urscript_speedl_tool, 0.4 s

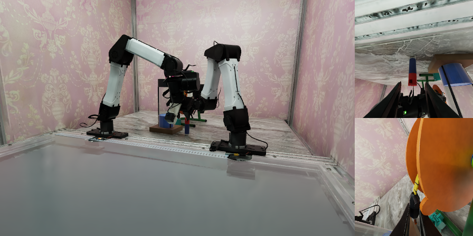R 4 147 1155, -61 13 78, 70 54 46, 16. L 28 169 921, 23 87 44, -88 -1 48, 46. Camera 273, 0 19 98, 100 0 0

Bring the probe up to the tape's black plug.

speedl(in_tool([0.000, 0.000, 0.000, 0.00, 0.00, 0.00]), a=5) # right
rq_move(255) # right
speedl(in_tool([0.002, -0.005, 0.031, 0.00, 0.00, 0.00]), a=5) # left
rq_move(131) # left
